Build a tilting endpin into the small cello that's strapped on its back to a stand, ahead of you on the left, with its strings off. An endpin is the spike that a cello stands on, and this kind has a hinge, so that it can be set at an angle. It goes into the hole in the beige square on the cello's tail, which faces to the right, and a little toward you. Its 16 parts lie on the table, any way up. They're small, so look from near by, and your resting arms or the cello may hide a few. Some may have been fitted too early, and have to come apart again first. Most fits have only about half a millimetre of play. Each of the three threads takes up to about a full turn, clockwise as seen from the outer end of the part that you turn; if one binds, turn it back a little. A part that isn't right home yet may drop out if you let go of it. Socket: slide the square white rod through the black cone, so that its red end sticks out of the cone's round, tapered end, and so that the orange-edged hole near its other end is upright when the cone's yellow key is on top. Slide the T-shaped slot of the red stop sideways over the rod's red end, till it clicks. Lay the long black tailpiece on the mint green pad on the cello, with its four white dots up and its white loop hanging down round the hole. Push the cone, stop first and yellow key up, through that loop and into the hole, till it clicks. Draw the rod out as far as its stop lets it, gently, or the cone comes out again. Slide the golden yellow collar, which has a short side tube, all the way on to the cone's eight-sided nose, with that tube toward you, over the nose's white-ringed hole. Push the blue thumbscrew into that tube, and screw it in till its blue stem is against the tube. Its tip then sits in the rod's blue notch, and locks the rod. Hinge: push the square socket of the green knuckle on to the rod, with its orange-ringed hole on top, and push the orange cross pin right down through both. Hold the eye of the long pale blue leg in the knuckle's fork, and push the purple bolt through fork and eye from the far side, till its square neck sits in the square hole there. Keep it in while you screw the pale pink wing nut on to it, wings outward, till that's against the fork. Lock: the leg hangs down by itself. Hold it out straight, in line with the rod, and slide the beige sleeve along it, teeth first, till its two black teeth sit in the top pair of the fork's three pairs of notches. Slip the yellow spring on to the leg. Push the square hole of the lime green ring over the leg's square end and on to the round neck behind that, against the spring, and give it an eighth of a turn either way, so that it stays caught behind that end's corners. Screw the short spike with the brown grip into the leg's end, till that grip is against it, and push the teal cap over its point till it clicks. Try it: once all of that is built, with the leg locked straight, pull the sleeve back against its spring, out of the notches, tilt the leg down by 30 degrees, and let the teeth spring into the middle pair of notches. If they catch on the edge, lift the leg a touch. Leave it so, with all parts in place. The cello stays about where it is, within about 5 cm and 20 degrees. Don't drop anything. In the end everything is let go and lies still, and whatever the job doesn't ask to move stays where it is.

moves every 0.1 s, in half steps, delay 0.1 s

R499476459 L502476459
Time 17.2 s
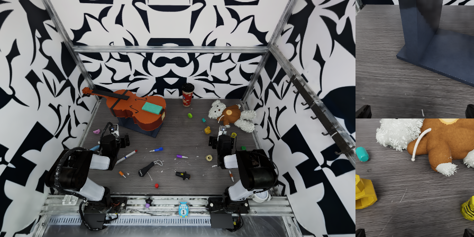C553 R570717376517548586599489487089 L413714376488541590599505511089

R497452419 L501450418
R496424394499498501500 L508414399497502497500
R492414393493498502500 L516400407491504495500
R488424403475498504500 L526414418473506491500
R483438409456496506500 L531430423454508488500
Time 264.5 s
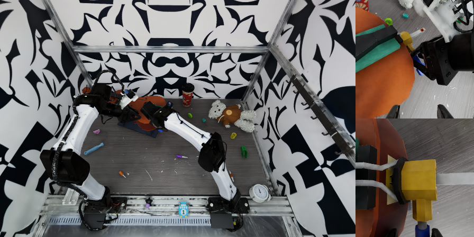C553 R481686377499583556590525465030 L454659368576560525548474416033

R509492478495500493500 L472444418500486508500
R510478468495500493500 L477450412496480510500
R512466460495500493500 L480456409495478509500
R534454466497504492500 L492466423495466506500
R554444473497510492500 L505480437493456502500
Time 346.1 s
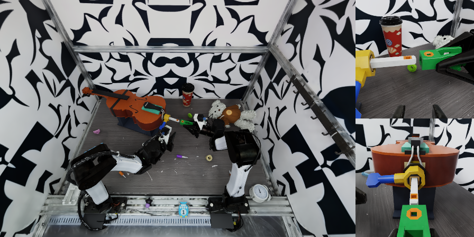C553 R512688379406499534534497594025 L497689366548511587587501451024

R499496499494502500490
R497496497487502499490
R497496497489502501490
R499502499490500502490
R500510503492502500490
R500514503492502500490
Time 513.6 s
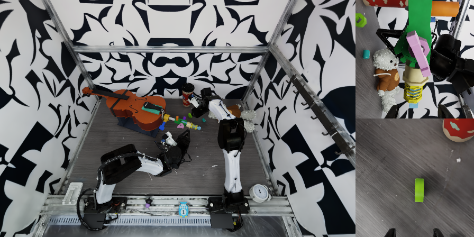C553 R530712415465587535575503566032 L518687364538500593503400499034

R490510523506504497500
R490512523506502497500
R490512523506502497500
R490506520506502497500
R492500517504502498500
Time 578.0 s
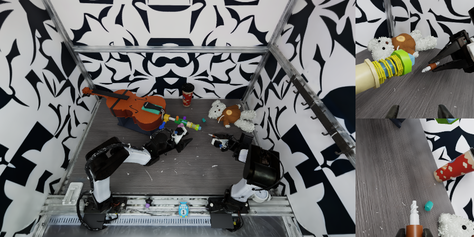C553 R556706369431528567524422558014 L521691360586511550550501414034

R467396483571506481490
R467406495560506484490
R475418507548508489490
R485434516536510492490
R491446513528510496490
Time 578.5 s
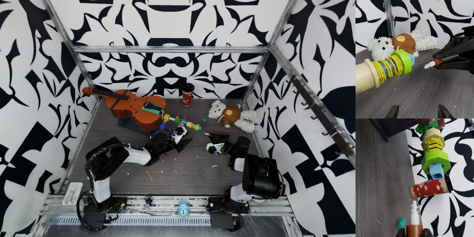C553 R548696366431515571516408535014 L521691360586511550550501414034

R491454510524510497490
R490456508521510497490
R490458508521510497490
R490458508520510499490
R496458507520510499490
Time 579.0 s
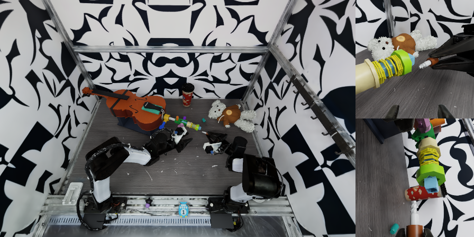C553 R545694366431512572515406530014 L521691360586511550550501414034

R502458507518508500490
R507460507517508499490
R506462505517508499490
R506462505517508499490
R506462505517508499490
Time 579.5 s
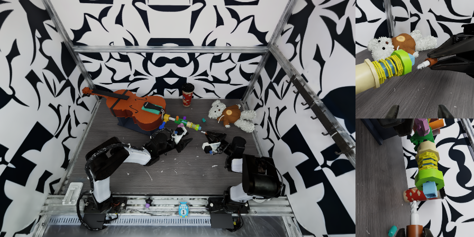C553 R544694367432511572515406529014 L521691360586511550550501414034

R504466504514506499490
R503478503510504501490
R501490501
hold
hold
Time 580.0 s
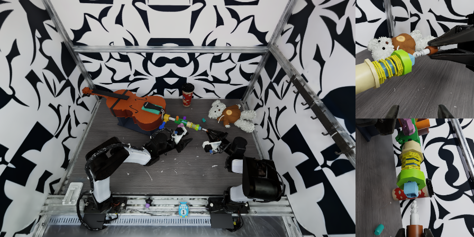C553 R544689367434506575516404521014 L521691360586511550550501414034

R500504500
R500506500
R500506500
R500506500
R500506500
R500506500
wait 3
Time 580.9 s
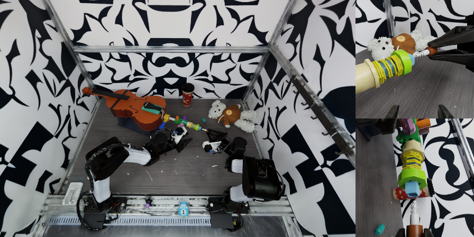C553 R544689367434506575516404522014 L521691360586511550550501414034

hold
R499500501
R497500503500500497490
R494500503
R492500503
R492498506
R495498506
R496498507
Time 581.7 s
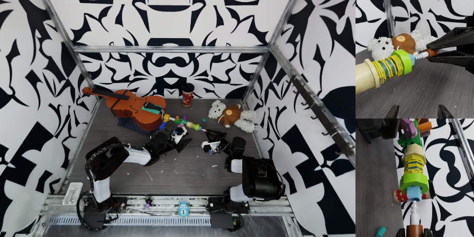C553 R543689367433506574516404522014 L521691360586511550550501414034

R499498507
R502498507
R502498507
R502498507
R502496507
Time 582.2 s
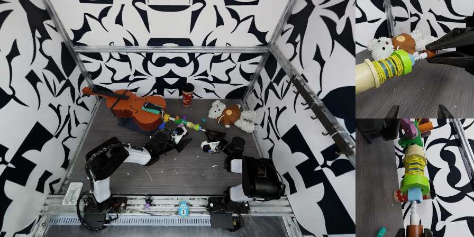C553 R542690367434507575516404523014 L521691360586511550550501414034

R500494506
R500494503
R499496501
R500496500
R500496500
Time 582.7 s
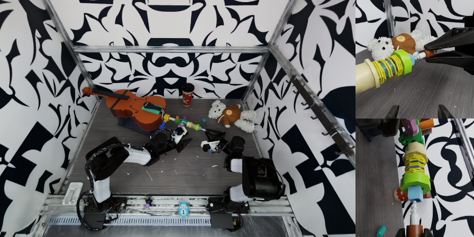C553 R543690368434507575515404523014 L521691360586511550550501414034

R500496500
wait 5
R497496500
R497496500
R496496502
R496498502
R496500502
R496500502
R496500502
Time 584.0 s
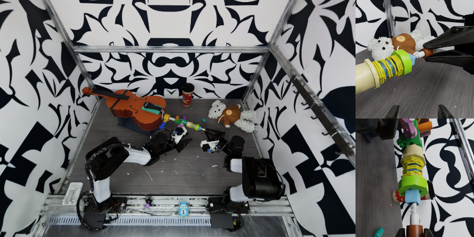C553 R542689368434507575515404522014 L521691360586511550550501414034

R494500503
R493500505
R493500505
R490502505
R492502506
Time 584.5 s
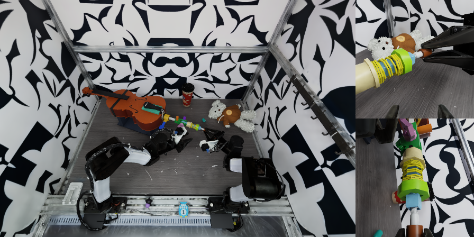C553 R540688369434507575514403521014 L521691360586511550550501414034

R492504506
R492504506
R492506506
R493506507
R493504505
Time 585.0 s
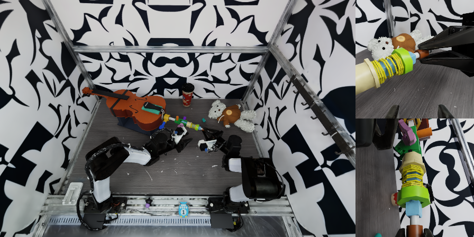C553 R538688369434506575514403521014 L521691360586511550550501414034

R492504503497498503490
R492506500
R493506502
R493504502
R493504502
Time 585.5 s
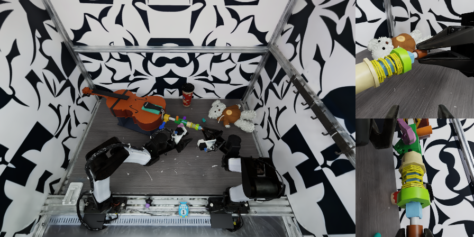C553 R538688370435507575514403521014 L521691360586511550550501414034

R493502499
R493504499
R493502499
R493500499
R494496497
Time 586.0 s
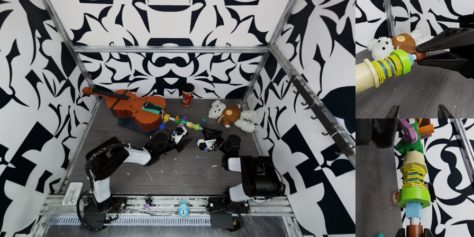C553 R538689370435507575515404522014 L521691360586511550550501414034

R500500500500500500490
hold
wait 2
R496498499485496505490
R491496498472492510490
R491496495458490513490
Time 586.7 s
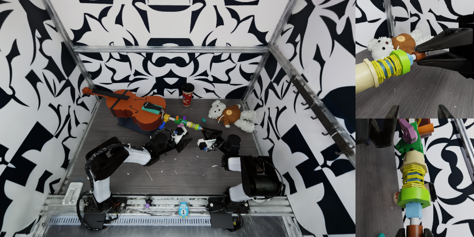C553 R538689371435508575516404525014 L521691360586511550550501414034

R490500491450488517490
R490504491444488520490
R488508489443488521490
R488506486440490521490
R488506486442490520490
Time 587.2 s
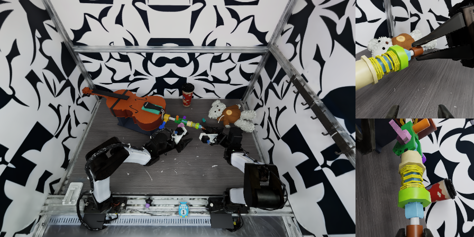C553 R539688371431521570524417550014 L521691360586511550550501414034

R488504486442490520490
R488504486443490521490
R488504486443490521490
R488504486443490521490
R488504486442490523490
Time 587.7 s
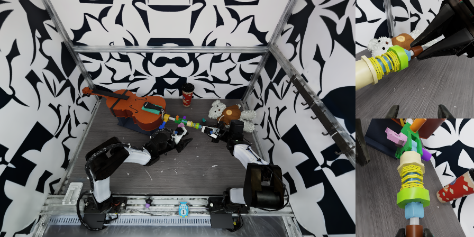C553 R539688371427535558531441574014 L521691360586511550550501414034

R488504486443492521490
R487502488445492523490
R487502488445492523490
R487502488445492523490
R488502489445492523490
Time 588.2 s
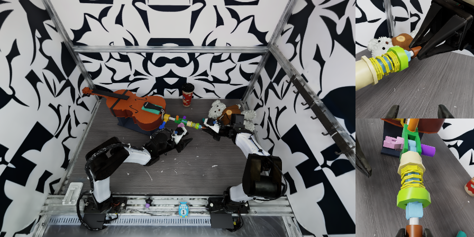C553 R539688371421544543534473590014 L521691360586511550550501414034

R488502489446492521490
R488502489447492523490
R488502489447492523490
R488500489449494521490
R488502489449494521490
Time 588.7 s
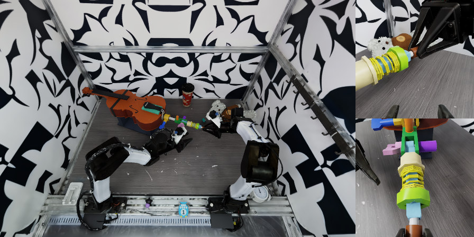C553 R538688371415546526534509594014 L521691360586511550550501414034

R488500489449494521490
R487502491447492523490
R488502492447494523490
R491504489447494523490
R494506489447496523490
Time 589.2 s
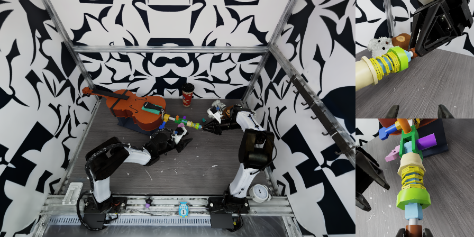C553 R538688371410543510529542586014 L521691360586511550550501414034

R494506489460498518490
R494504489474498514490
R494502492486500509490
R495502493490500508490
R495502493490500508490
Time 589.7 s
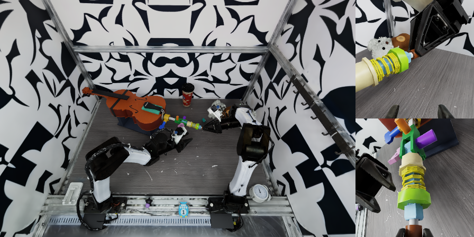C553 R538689371408539502525556579014 L521691360586511550550501414034

R495502493490500508490
R495502493490500508490
R495502493490500508490
R497502497494500503527
R500500500500500500527
R500502497517500496521
R504504490527502494500
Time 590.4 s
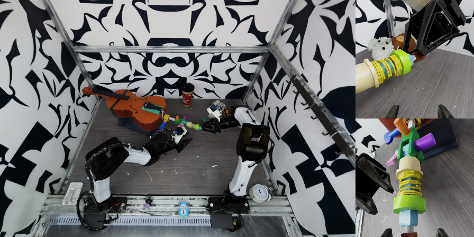C553 R537689372408539503525552582039 L521691360586511550550501414034

R506504481535502491500
R506494481542504487500
R507490490547504483500
R508496494547504481500
R510500495547506481500
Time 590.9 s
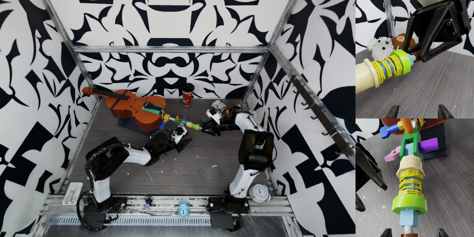C553 R537689371411542515528527592039 L521691360586511550550501414034

R511506497546506482500
R512506495546508482500
R511504499547508481500
R511504499548508479500
R511502502550508480500
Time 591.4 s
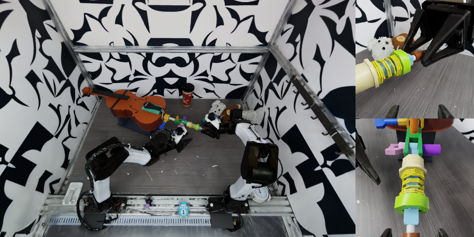C553 R537689371415544530531494595039 L521691360586511550550501414034

R514502502550508480500
R516504503550508480500
R513502504551508479500
R513502504553508477500
R513500504554508479500
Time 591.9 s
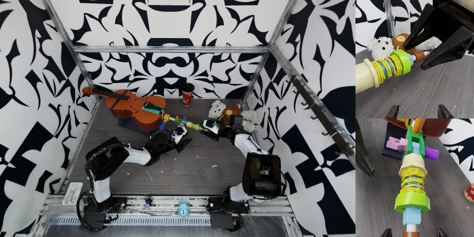C553 R537690371421540546531462587039 L521691360586511550550501414034

R514500505555508477500
R516500506557508479500
R516498506558508477500
R516494506558508477500
R516492506561510477500
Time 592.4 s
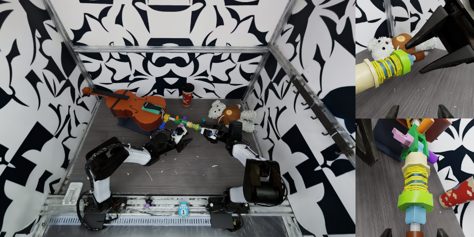C553 R537691371425531558527434570039 L521691360586511550550501414034

R514490505546508482500
R514490505530508487500
R514492505517508491500
R514502502510508492500
R513508498503508494500
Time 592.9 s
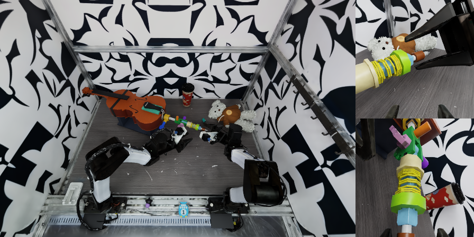C553 R537688372427522565523418553039 L521691360586511550550501414034

R514512496500506494500
R512512495498506496500
R510510495
R506510497
R504508498
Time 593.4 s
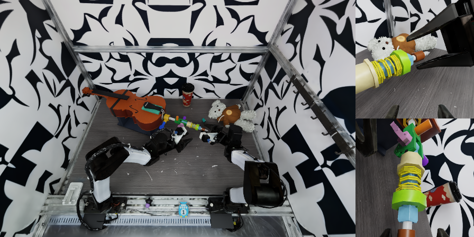C553 R538689372429522567522417551039 L521691360586511550550501414034

R503506500
R503504500
hold
hold
hold
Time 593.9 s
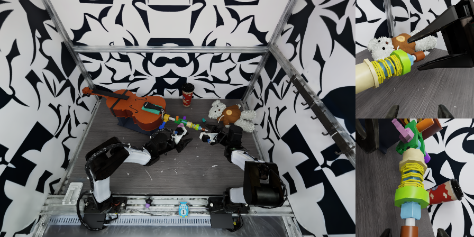C553 R538689372430524567522417552039 L521691360586511550550501414034

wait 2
R499500499488498505500
R497500497475498510500
R497498497465496515500
R494490497461494519500
R493492493459494522500
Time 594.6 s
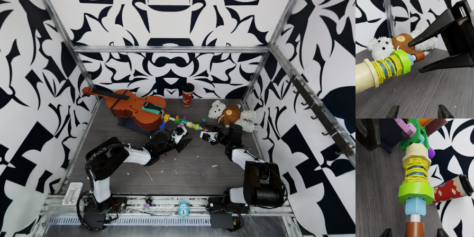C553 R539691372430529565524424560039 L521691360586511550550501414034

R489498488454494524500
R489502488464494519500
R491502489475494513500
R491502492483494509500
R493498496490496508500
